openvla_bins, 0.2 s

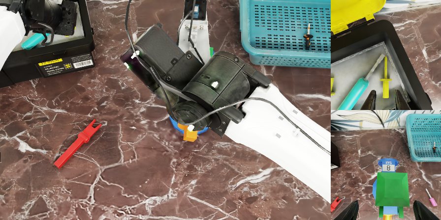R 44 -74 673, 8 -35 93, 100 7 -6, 75. L -218 -194 867, 9 -12 99, 99 15 -8, 27. Camera 857, -1 -41 -91

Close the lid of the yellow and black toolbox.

128 130 120 127 129 127 208 128 121 115 130 128 128 77
